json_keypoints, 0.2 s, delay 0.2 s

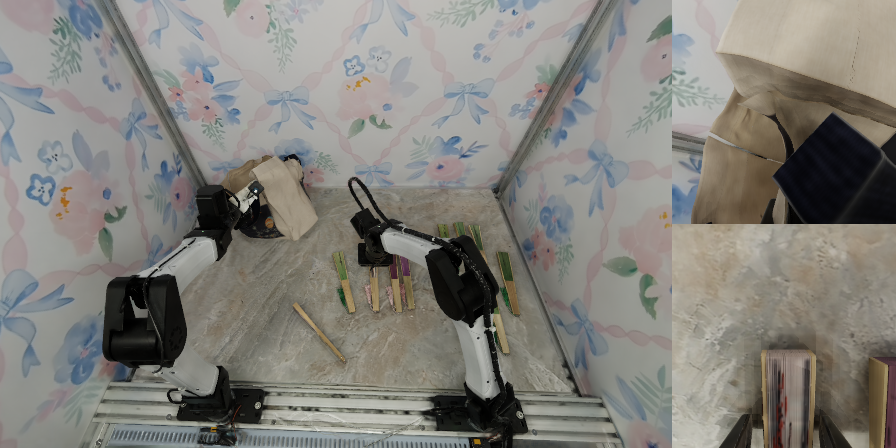R 413 -78 18, 29 0 -96, 1 -100 0, 38. L 500 328 215, 92 6 -39, -27 -62 -74, 6. Camera -94 2 850, 62 4 -78, 3 -100 -3
{"right": {"points": [377.5, -77.9, 132.4, 412.5, -48.4, 17.7, 413.1, -106.8, 17.7]}, "left": {"points": [389.7, 320.7, 261.1, 496.6, 320.0, 204.9, 503.6, 336.5, 224.3]}}

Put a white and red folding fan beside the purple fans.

{"right": {"points": [378.4, -76.0, 137.3, 416.8, -49.3, 23.1, 416.2, -106.9, 24.0]}, "left": {"points": [389.7, 320.7, 261.0, 497.4, 321.9, 207.2, 502.8, 334.3, 221.9]}}
